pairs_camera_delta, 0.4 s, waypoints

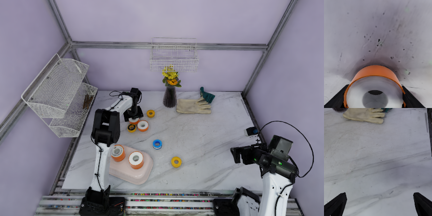R 371 186 748, -11 -7 99, 99 -12 10, 95. L -183 68 1063, -7 50 86, 94 -25 23, 67. Camera 880, 0 -65 -76

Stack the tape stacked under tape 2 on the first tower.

R: position x=-1 y=+1 z=+0 rotation rx=-0.4 ry=-0.2 rz=+0.3 grip=+1 | L: position x=-10 y=-38 z=-99 rotation rx=+0.7 ry=+0.1 rz=-0.1 grip=-11
